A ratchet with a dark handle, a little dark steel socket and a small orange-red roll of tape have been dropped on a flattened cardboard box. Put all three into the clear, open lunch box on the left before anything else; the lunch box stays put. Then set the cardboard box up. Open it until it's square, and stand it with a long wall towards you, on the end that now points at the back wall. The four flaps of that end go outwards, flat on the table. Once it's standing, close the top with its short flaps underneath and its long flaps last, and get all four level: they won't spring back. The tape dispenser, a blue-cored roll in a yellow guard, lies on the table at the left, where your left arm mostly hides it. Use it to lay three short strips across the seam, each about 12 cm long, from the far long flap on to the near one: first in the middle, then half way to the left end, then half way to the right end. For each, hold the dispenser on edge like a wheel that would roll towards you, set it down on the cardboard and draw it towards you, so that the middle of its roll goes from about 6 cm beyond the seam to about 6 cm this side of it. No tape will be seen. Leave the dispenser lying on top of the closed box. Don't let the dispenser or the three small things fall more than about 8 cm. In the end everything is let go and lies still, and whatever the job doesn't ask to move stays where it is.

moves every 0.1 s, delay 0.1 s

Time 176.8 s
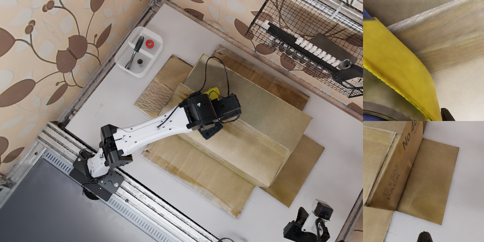C578 R590712228522571567595500468000 L519718296511599510560501420030

L504505502501500497490
L505505502501500497528
L506505502500500498528
L506505502500500498524
L506492500500499495500
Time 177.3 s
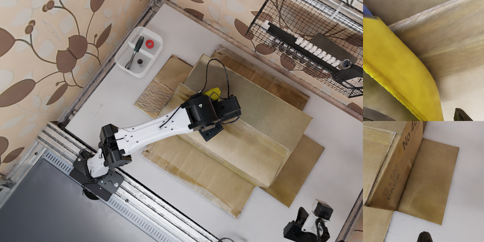C578 R590712228522571567595500468000 L520724297507599511559505419057

L504481498500499492500
L503480497499498492500
L503471497501498489500
L504462497502499486500
L504449498505499481500
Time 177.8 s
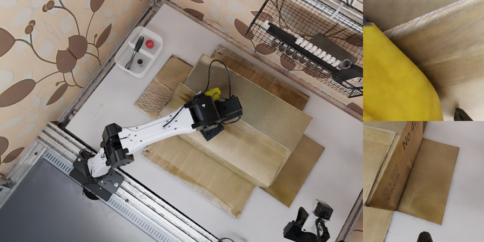C578 R590712228522571567595500468000 L520722297510599512559504419057

L504439499507499478500
L504435501509499476500
L505434502510499474500
L482442493509500476517
L459449484509500478517
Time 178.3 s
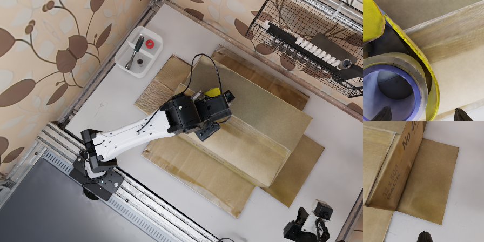C578 R590712228522571567595500468000 L516705295528594517560497420064

L446453479508500479522
L450450480509499477513
L467458486508500479513
L480469490507500484506
L497480497505500489500
